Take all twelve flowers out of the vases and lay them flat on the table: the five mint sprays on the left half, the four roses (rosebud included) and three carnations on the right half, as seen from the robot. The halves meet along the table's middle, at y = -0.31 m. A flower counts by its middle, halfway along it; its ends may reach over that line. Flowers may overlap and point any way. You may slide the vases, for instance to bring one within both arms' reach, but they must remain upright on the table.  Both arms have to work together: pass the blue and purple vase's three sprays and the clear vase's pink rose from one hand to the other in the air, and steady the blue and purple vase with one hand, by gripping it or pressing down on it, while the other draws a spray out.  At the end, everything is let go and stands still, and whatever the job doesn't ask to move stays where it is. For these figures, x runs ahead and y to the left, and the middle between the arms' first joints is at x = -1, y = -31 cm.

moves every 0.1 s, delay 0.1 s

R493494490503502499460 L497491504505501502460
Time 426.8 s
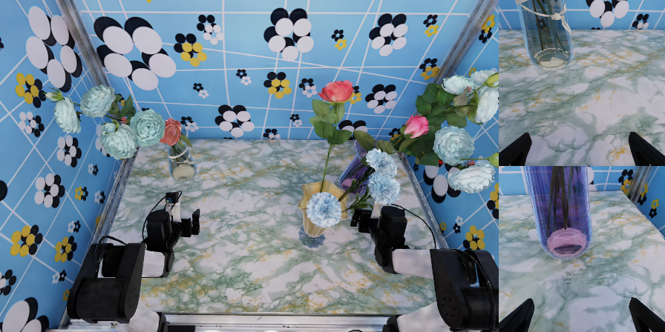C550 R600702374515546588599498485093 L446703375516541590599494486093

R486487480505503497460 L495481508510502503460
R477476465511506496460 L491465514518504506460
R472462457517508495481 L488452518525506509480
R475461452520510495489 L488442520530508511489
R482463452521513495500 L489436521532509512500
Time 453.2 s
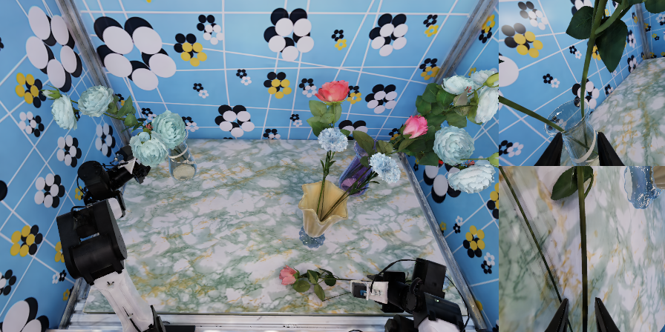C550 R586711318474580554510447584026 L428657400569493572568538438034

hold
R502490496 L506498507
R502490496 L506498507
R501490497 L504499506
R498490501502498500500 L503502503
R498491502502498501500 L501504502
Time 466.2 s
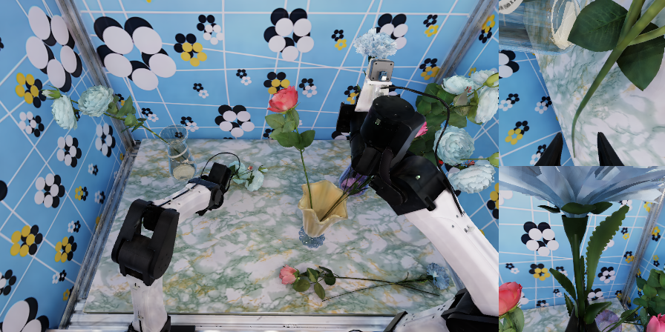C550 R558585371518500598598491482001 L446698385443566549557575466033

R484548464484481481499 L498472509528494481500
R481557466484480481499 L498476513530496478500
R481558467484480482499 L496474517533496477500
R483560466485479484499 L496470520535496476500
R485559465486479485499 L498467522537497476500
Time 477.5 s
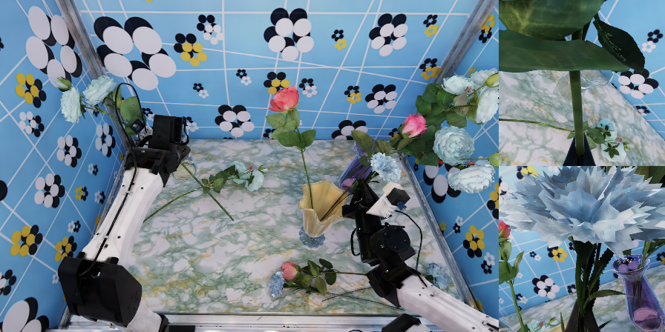C550 R572645361504481598592538504002 L443651389479567572569459559000

R498458496502500498499 L524575464468494489500
R495447496501499496499 L525574462468494490500
R494443498498499494499 L525572461468493490500
R494447499495499491499 L525572459468493491500
R496453500492499490499 L525572458468493491500
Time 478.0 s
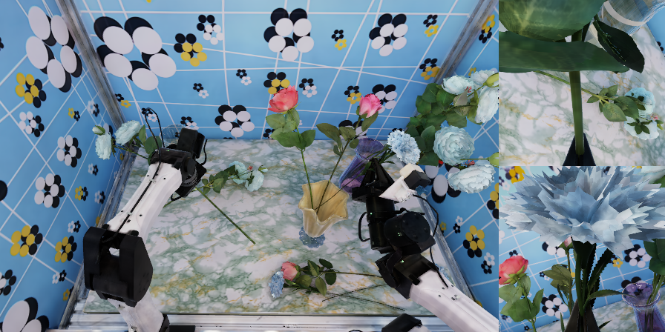C550 R573621360505472596592540507002 L454678381488589543562473574000

R499457501491499488499 L525572457468493491500
R504459502490500489499 L522569461472494493500
R507460504490500490499 L518566465476494495500
R506466506490500492499 L511558473483496497500
R502471506490499493499 L505552481489497499500
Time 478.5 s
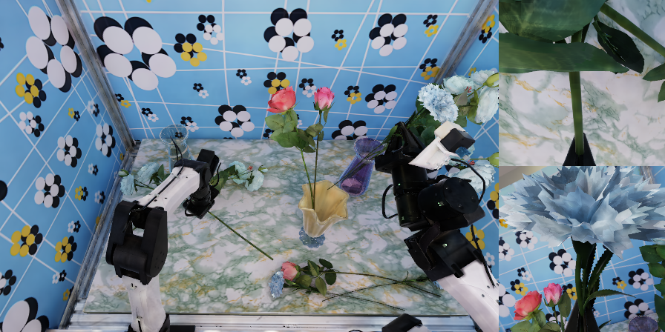C550 R576592358505470595593536506002 L463704371497599512555491583000

R498482506490498493499 L501539487494498501500
R498488506491498494499 L500529490496498502500
R497502506491499495499 L500521488495499501526
R496511507492499496499 L500518483493499501526
R495517507493499496499 L499513482492499502518
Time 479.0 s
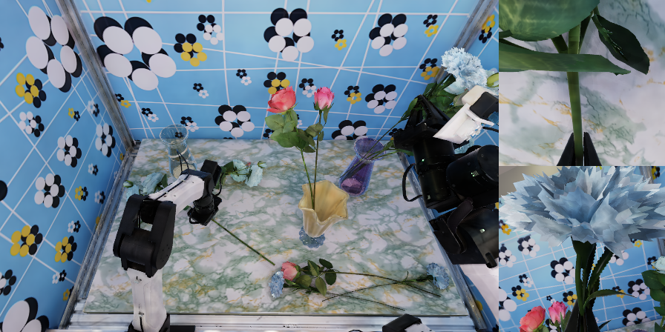C550 R577578358504473596594533506002 L464715371499599511554491584016

R495515506494499497499 L498507484494499502500
R496513505496499498499 L497506484494499503500
R497511504496499498499 L497506484494499503500
R497510504497499498499 L497505484494500503500
R498509504497500498499 L496504487495500503500
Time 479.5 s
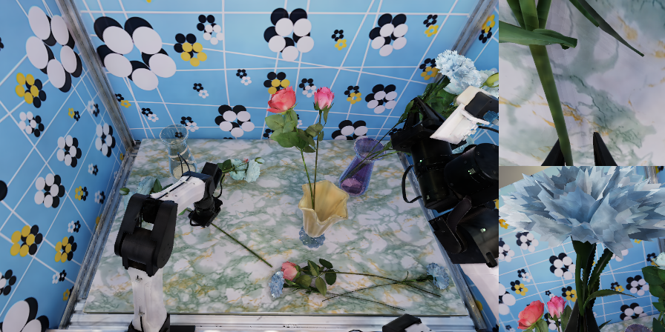C550 R577580358502476597595532505002 L464717370499600509553493584025

R499507503 L496502491496500502500
R499505502 L496501495498500502500
R500503501 L497501498
L498500500
hold
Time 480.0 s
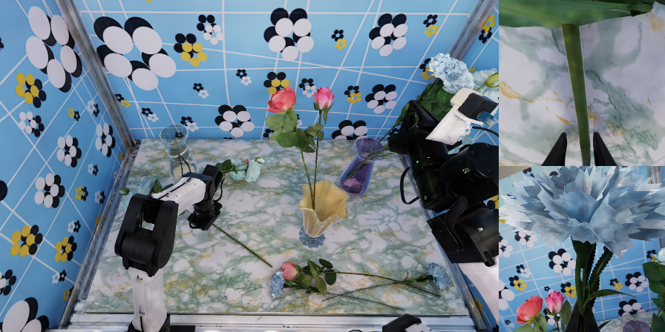C550 R576582359502479598595531505002 L464718367497600505554497584025

hold
hold
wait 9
R501499495497500504499 L501486500
R502499490494500508499 L501472499
R504502483488501514499 L505455500503501499508
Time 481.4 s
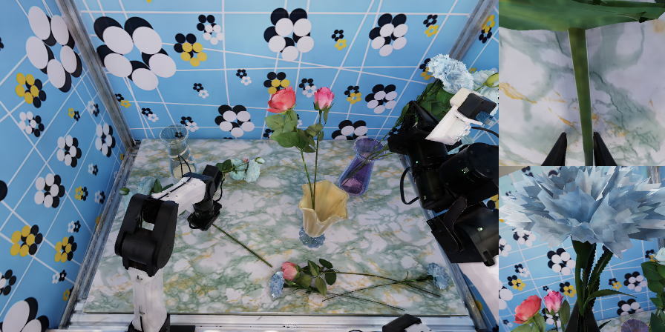C550 R576583359503480598595531504002 L463717366496600504554498584025

R504503476484501518499 L508441502506503498508
R505518474480502520499 L516438504514507495505
R506535476476504519499 L522441505519511493500
R506558480471506516499 L528450506523515491500
R506568479470507514499 L532458509526518490500
